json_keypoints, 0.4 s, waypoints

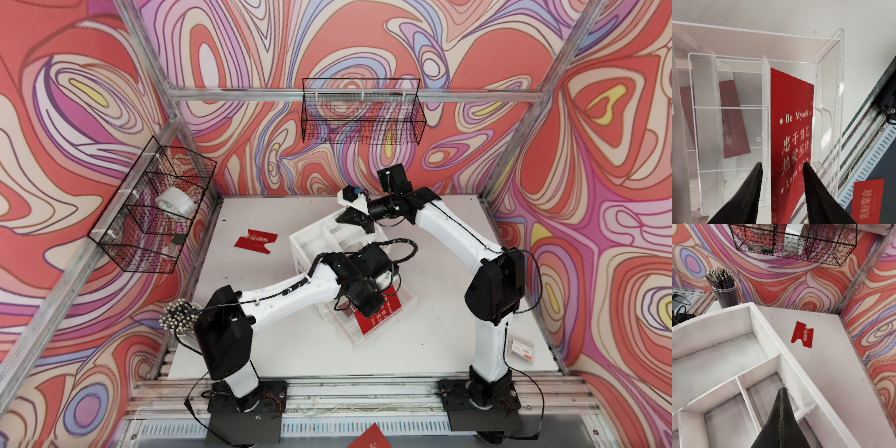R 390 58 269, 4 90 -44, 99 2 13, 0. L 195 -24 141, 8 -36 -93, -80 -58 16, 36. Camera -123 75 879, 63 -1 -77, -1 -100 0
{"right": {"points": [384.9, -49.2, 321.8, 379.8, 58.1, 267.4, 399.7, 58.5, 269.9]}, "left": {"points": [185.2, 19.3, 252.5, 172.1, -40.7, 145.6, 217.3, -8.2, 136.7]}}

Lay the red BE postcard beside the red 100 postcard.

{"right": {"points": [386.2, -51.0, 299.5, 379.1, 52.6, 238.6, 399.0, 52.7, 239.7]}, "left": {"points": [157.5, 8.8, 267.3, 151.6, -47.3, 160.5, 173.3, -32.7, 155.0]}}
